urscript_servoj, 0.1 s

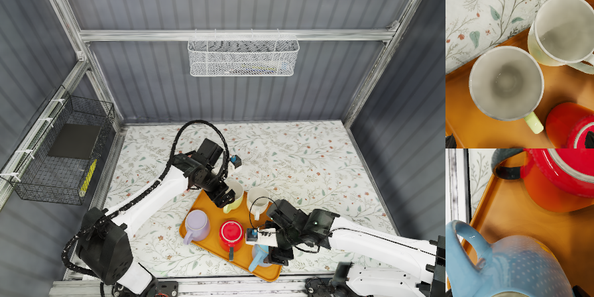R joints 53 67 40 -41 -14 -30, 112 -78 85, 0 44 -90, 100 -5 -2, 74. L joints -36 90 76 -52 14 17, 279 56 167, 19 -43 -88, -84 -54 9, 97. Camera -118 60 882, 63 -1 -78, -2 -100 -1
servoj([0.9335, 1.1625, 0.6963, -0.7162, -0.2435, -0.5259]) # right
rq_move(61) # right
servoj([-0.6326, 1.5685, 1.3345, -0.8994, 0.2382, 0.2932]) # left
rq_move(1) # left

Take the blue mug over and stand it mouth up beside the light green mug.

servoj([0.8728, 1.0133, 0.8016, -0.7850, -0.3706, -0.5319]) # right
rq_move(168) # right
servoj([-0.5689, 1.4929, 1.3919, -1.0248, 0.4170, 0.1671]) # left
rq_move(0) # left
